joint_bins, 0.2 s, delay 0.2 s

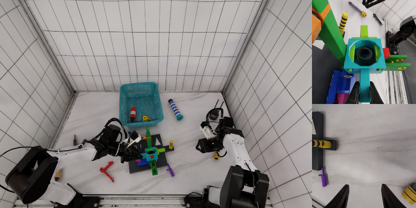R joints -15 75 49 -53 -23 -27, 249 -303 101, 26 34 -91, 29 -92 -26, 50. L joints -33 85 36 1 51 8, 198 18 107, -9 -88 -47, -85 -18 50, 14. Camera -123 -60 886, 65 0 -76, 0 -100 0

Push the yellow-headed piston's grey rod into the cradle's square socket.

121 116 113 140 141 141 139 128 128 128 128 128 128 0
